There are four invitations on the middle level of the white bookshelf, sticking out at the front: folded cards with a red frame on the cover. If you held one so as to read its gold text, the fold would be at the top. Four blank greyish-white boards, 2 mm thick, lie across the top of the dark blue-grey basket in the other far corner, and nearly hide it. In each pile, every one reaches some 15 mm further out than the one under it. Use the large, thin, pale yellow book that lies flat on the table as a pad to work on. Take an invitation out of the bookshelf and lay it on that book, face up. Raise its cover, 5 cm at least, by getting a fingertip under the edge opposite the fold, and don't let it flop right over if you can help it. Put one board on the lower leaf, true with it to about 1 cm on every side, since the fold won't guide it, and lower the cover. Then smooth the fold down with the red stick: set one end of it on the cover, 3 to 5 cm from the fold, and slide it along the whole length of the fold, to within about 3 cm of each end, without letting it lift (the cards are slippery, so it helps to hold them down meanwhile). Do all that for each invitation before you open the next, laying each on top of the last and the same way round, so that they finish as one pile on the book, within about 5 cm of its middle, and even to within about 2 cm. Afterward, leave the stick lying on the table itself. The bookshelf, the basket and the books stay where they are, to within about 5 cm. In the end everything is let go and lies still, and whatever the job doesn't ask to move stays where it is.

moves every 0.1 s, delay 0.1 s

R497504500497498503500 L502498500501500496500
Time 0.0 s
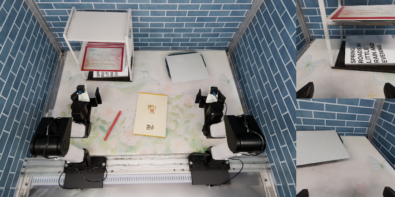C563 R579712375517517597598487485093 L416710374494516598600501506093

R493508500494497506500 L504497501501499491500
R488512500490494511491 L507494501502499485493
R484512500489492515491 L510491502503499480493
R481513500487490518489 L510488503504498476491
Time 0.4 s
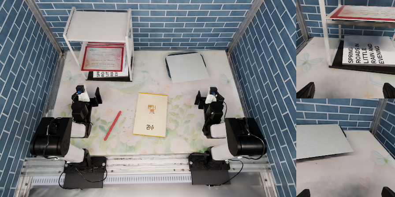C563 R577715374513524596599491489087 L418710374495516599600494506089

R479516499484489520494 L510485504504498473495
R478517497482489521491 L509484505504497471493
R477515495481489522494 L510482505504497470495
R476514492481489522491 L510483506504497470492
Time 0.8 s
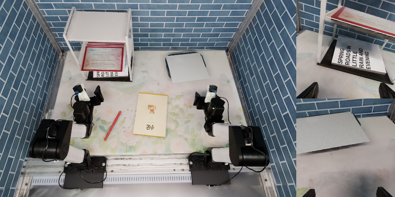C563 R571718374498538592600506500075 L421707375498515599595470506079

R476513490480489522494 L510484506504497470494
R475511489480489522491 L509484506504497470492
R474508488480489522494 L510483506504498470494
R474505487480489522491 L510482505504498470492
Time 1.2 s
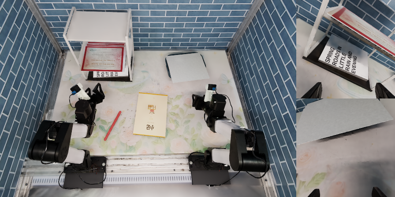C563 R565723371478554581596528507062 L425704375501512599581442507068

R473503485480489522493 L510481506504498470495
R473501484480490521490 L510481506503498470493
R472501482479490521493 L509482506503498470495
R472502481478490521491 L509482506503498470494
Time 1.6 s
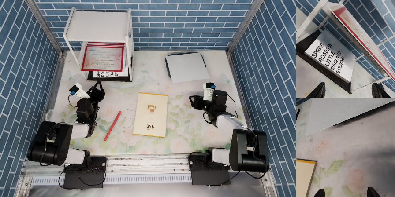C563 R559723368462561569589544510051 L429701376503510599565424506061

R472502480476490521494 L510483507503498470500
R473500478476490521500 L510483508503497470495
R472498477476491520500 L510482509504497470500
R473496476476491520500 L509484509503497471500
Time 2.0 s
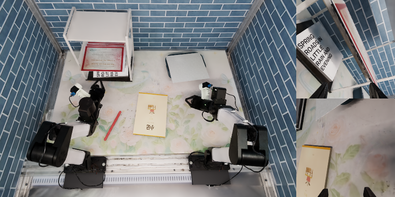C563 R551724363443566549578562506044 L433697378504506600538408504054

R472496476476491520500 L509486510503497471500
R474495478478491519500 L507488518503498475495
R477494479480492517500 L504490523503498479495
R479493481483493515500 L502490524503498483500
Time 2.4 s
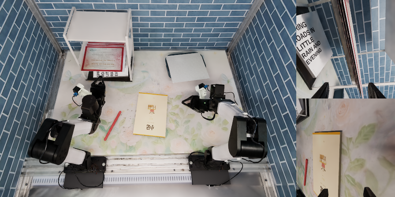C563 R545724359431565532567574497044 L435696382504505600515401505050

R484492485488494512500 L501489517503498488500
R486492488491495509500 L501489515503499491500
R488493490493496508500 L499491514503499494500
R489493492494496507500 L499493514503499495500
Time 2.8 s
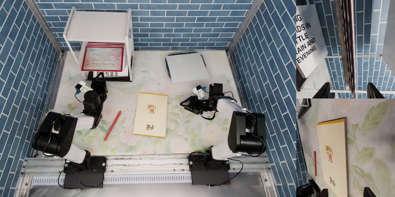C563 R542724356425562523562578491044 L437695386504504600506400504050

R490493494495496507500 L498494514502499496500
R490493495495496506500 L498492513503499496500
R490493495496496506500 L498491514503499496500
R490493494496496506500 L499493513502499496500
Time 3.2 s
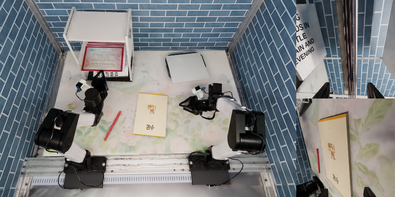C563 R541724355423561520560580489044 L436695389503504600504400504050

R492494495497496505500 L499493510502499497500
R493493496498497504500 L498494507502499497500
R494493497498497504500 L498495505
R494493497499497504500 L498496505
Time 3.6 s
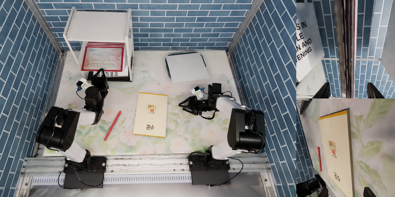C563 R541724354422560518558580488044 L436695391503503600502400503050

R494493497499497503500 L498495505
R495495497499498503500 L498495505
R496497498 L498496504
R499499499 L499497502
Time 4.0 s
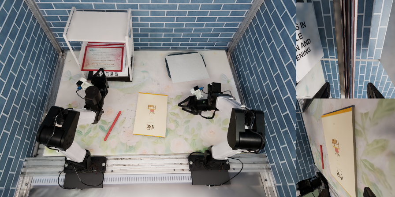C563 R539722354420558517557582488044 L436694392503503600501400503050

hold
hold
L500498500
hold
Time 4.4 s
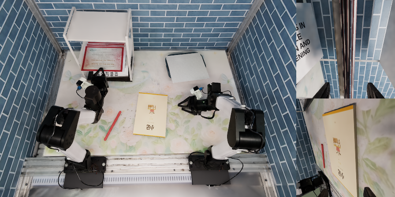C563 R539722353419557516556582488044 L436694392502503600500400503050

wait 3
L500499502
L500498504
L500498504500500501460
L500501502499500501460
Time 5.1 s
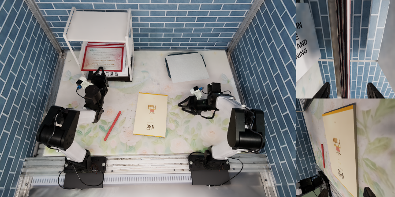C563 R539722353419557516556582488044 L436693393502501600500400501040

L500504500498500501471
L500505500498500501491
L500505500
L500504500
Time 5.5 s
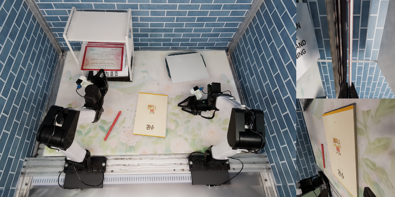C563 R539722353419557516556582488044 L436692393502501600500400501002

L500503500
L500502500
hold
L500498492
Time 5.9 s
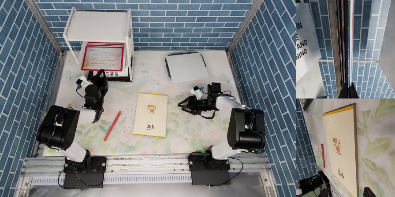C563 R539722353419557516556582488044 L436693393502502600500400502002

L499495485
L498490472498501502499
L498487462498501502499
L498484456499503502499
L498488455499504503499
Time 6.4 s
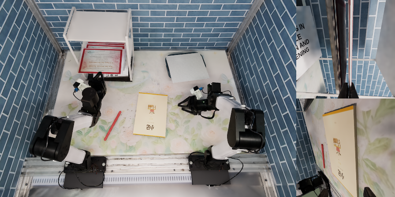C563 R539722353419557516556582488044 L434688384502501600501400501002

L499496459497504504499
L502500459496507504499
L505503457496510504499
L506506453496513505499
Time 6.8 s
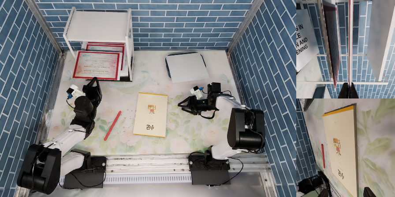C563 R539722353419557516556582488044 L432683372504500600502400500002

L506509465496511504499
L510513466494514505499
L514516464493517506499
L516520460492519506499
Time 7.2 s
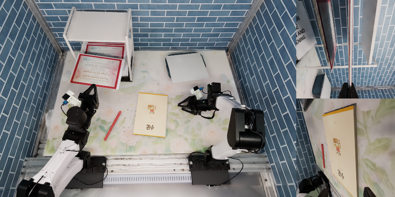C563 R539722353419557516556582488044 L433680360515499599505400498002

L522517457493522506499
L528521459491526506499
L526527471490522506499
L529526472490523505499
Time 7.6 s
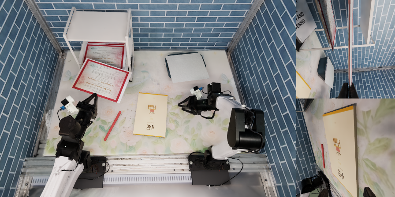C563 R539722353419557516556582488044 L438679348533500594509400497002

L533521470492525505499
L536517469494528505499
L538513470495530505499
L538512475496531504499
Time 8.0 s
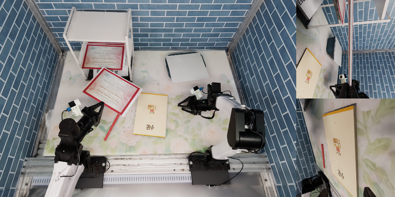C563 R539722353419557516556582488044 L447687339556512582514401504002

L538510478497531504499
L538509484498532503499
L537506488500532502499
L537502495504532501499
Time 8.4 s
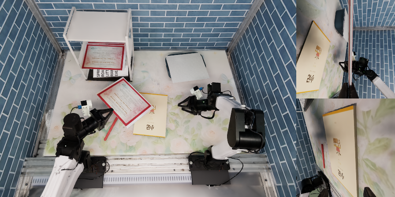C563 R539722353419557516556582488044 L456695336573522565519403512002

L536498500507532499499
L537498506509533498499
L537499511510533497499
L536500515512532496499
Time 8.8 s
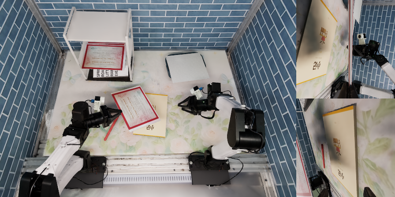C563 R539722353419557516556582488044 L465703339587529539524404517002

L533502516512530495499
L527497512513525494499
L527502511511523494499
L527508510508523494499
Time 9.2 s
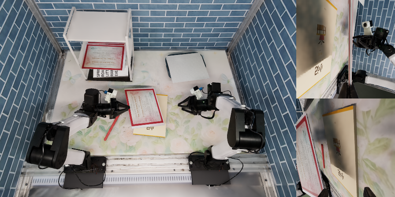C563 R539722353419557516556582488044 L474710347595527516526404509002

L528514512505523495499
L527516510504522495499
L524515505502519495499
L521514499500517495499
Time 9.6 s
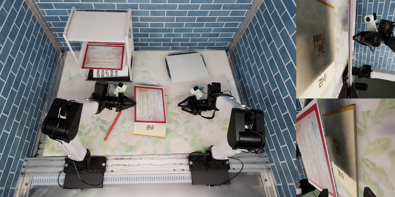C563 R539722353419557516556582488044 L481716355597526502526403501002

L516512495499515495499
L511506492498511495499
L510503491498510495499
L510503490497509496499
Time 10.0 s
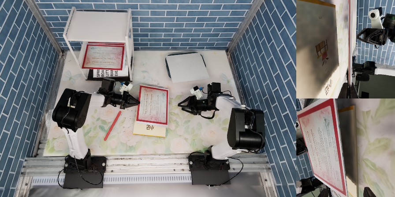C563 R539722353419557516556582488044 L485721358597524492524403498002

L511503492497509496499
L510503492497508496499
L509503491496507496499
L508503491496507496499
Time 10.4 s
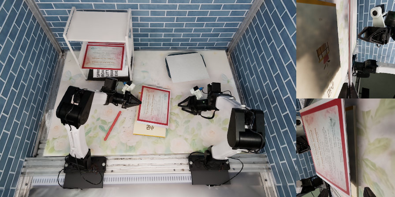C563 R539722353419557516556582488044 L487723359596524488523403496002

L509502492496508496499
L508501492497507496499
L506499490497506496499
L504498487496505496499
